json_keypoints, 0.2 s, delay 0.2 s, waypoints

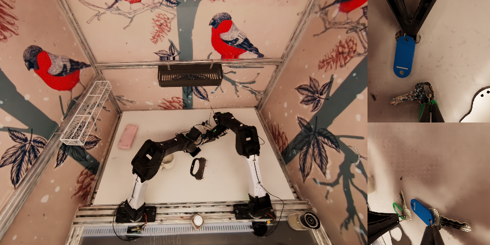R 418 -90 22, -24 66 -71, 35 -62 -70, 2. L 348 -24 25, 24 -32 -92, -81 -58 -1, 2. Camera -125 49 899, 63 0 -77, -2 -100 -2
{"right": {"points": [447.1, -169.8, 106.8, 414.5, -83.3, 29.5, 422.3, -97.1, 13.9]}, "left": {"points": [319.2, 14.1, 135.1, 339.4, -30.7, 25.1, 357.5, -17.7, 25.4]}}

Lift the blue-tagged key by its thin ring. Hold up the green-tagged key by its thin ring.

{"right": {"points": [426.4, -167.8, 168.7, 398.1, -94.8, 77.2, 405.7, -109.2, 65.6]}, "left": {"points": [300.8, 25.4, 183.9, 322.0, -18.6, 73.8, 338.2, -6.9, 74.0]}}
